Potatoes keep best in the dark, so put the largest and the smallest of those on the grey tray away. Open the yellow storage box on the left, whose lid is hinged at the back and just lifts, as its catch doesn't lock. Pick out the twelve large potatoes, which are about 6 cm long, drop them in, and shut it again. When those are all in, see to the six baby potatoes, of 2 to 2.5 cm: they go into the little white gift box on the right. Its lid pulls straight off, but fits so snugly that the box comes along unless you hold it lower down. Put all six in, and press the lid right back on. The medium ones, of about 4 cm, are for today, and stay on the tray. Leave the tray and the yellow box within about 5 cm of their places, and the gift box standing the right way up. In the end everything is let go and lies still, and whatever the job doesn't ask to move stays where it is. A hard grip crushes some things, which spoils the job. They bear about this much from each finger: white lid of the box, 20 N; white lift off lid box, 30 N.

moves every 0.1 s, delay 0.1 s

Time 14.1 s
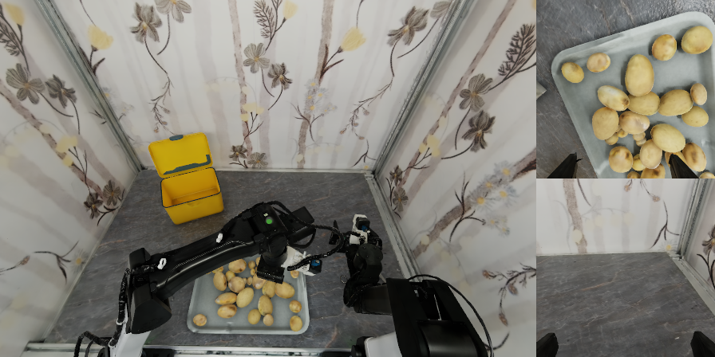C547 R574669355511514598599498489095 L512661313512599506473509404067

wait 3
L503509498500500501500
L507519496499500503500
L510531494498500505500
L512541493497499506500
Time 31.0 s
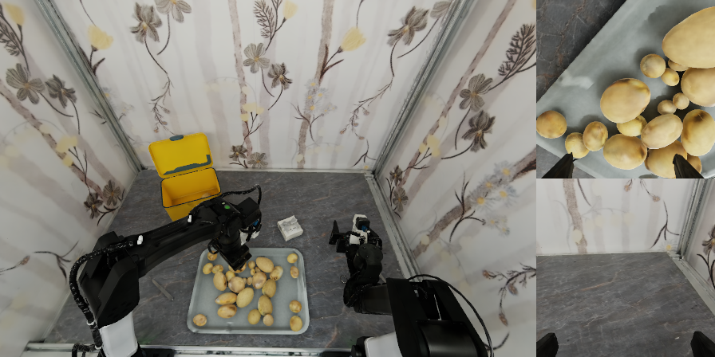C547 R574669355511514598599498489095 L477681327498600498572500430072

L507536510
L506530509
L505526508
L504524507
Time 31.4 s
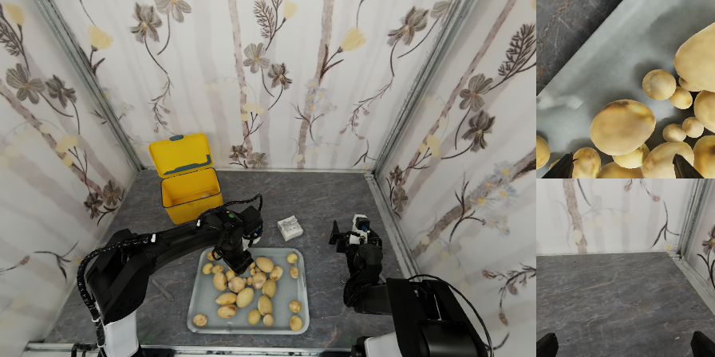C547 R574669355511514598599498489095 L478689327499600499573500431072

L503522506
L502521505
L501518504
L501518504
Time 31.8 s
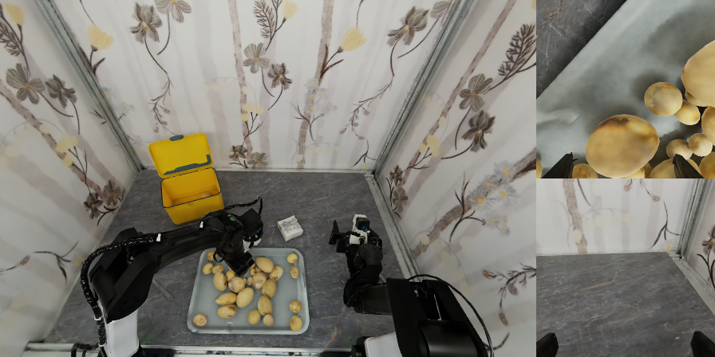C547 R574669355511514598599498489095 L479693328500600500573500431072

L500518504
L500519503
L499517502
L499514503
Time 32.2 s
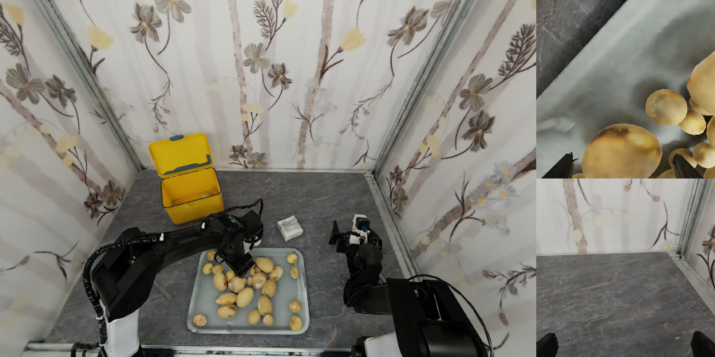C547 R574669355511514598599498489095 L479696328500600500573500431072

L499512503500500501495
L499511503500500502495
L499511502500501502490
L499510502500500502490
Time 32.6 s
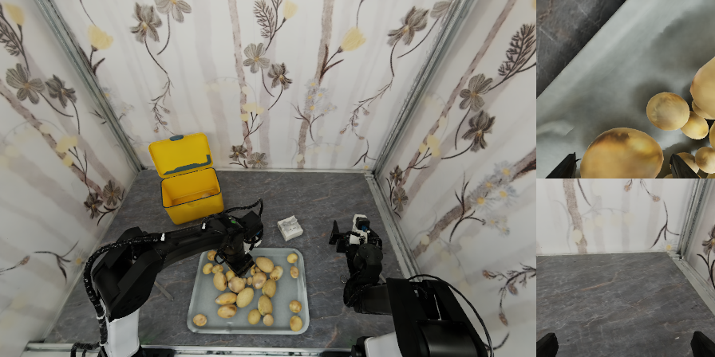C547 R574669355511514598599498489095 L479696328501600500573500431066

L499509502500500502490
L499506502500500501490
L499503501500500501490
L500501501500500500490
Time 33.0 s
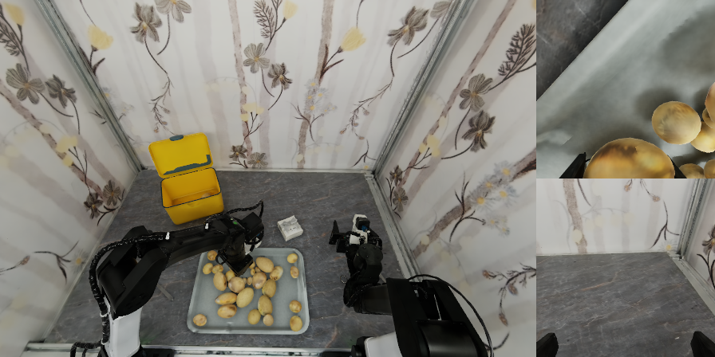C547 R574669355511514598599498489095 L479698328499600500573501431053

L500501501500500500495
L500501500500501500495
L500501501500500500495
L500500501500500500505
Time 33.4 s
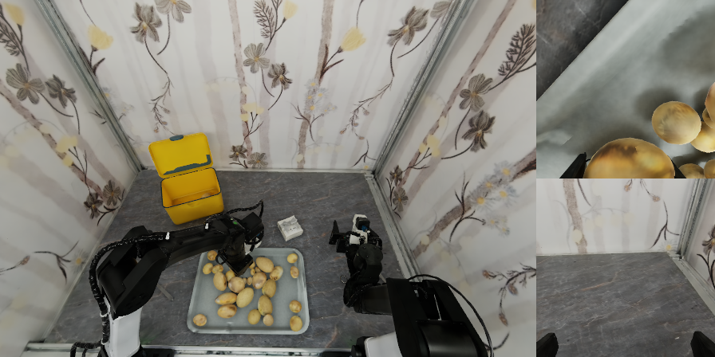C547 R574669355511514598599498489095 L479698328499600500573501431053

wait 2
L500486500
L500471500
L496448506503496499500
L493428512507493497500
L485426520509492496500
L476430526510491496500
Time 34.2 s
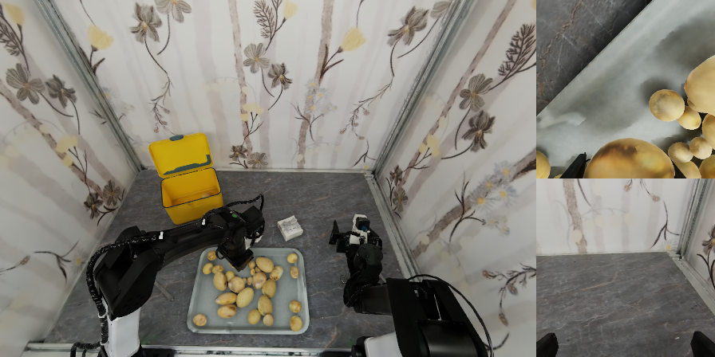C547 R574669355511514598599498489095 L479686332500600503575502433053

L470446530509491497500
L469460530507492498500
L471465529507494498500
L473465532508495497500
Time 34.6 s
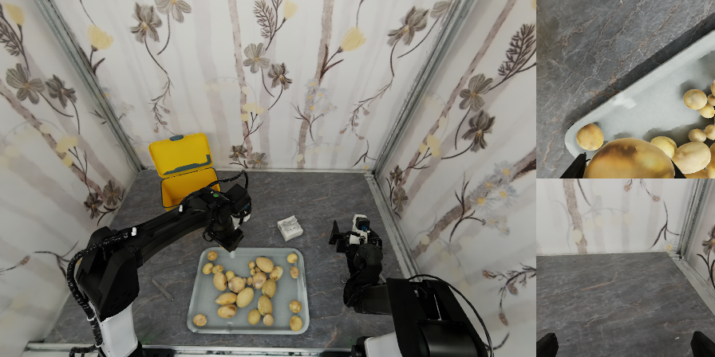C547 R574669355511514598599498489095 L471677341501600508581504442053

L474465534509496497500
L474466534509496497500
L475468534509496497500
L475471534508496497500
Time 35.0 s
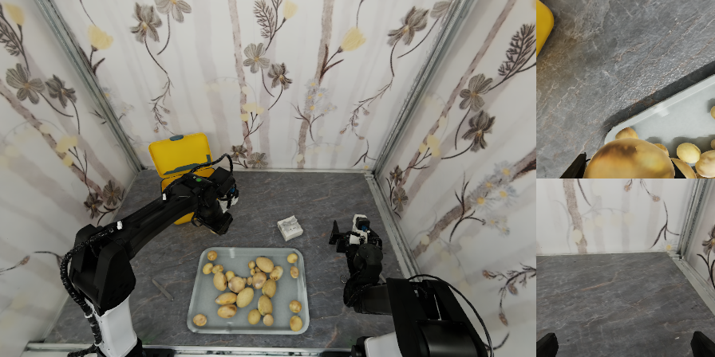C547 R574669355511514598599498489095 L462670352503599515585505448053

L475474534508496498500
L475475534508496498500
L475476534508496498500
L475476535508496497500
